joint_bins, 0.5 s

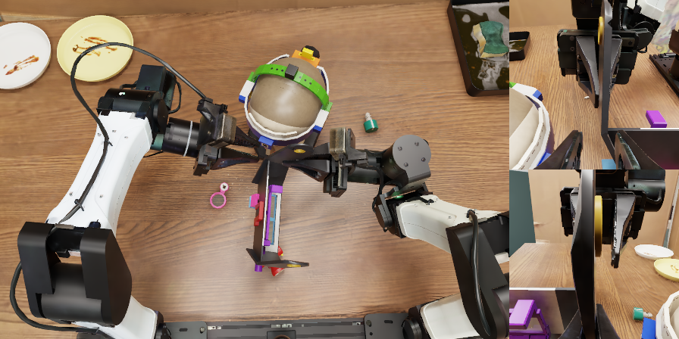R joints 14 95 29 71 -69 3, 284 -16 211, 11 99 5, 99 -11 4, 5. L joints -7 101 78 -67 73 89, 297 48 231, -13 -95 -28, -99 13 0, 23. Camera 36 34 888, 33 1 -94, -3 -100 -3

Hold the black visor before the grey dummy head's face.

128 127 128 126 127 127 0 128 128 128 128 128 128 60
